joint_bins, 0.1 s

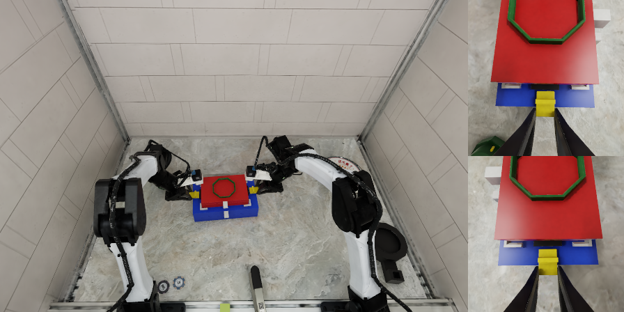R joints 23 127 103 -53 -33 -68, 404 -40 78, -4 57 -82, 100 8 0, 26. L joints 3 114 83 -57 34 86, 380 224 77, 5 -56 -83, -100 -10 1, 26. Camera -122 66 886, 65 -1 -76, -1 -100 1

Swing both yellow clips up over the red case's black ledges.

128 128 128 128 128 128 68 127 128 129 128 128 127 68
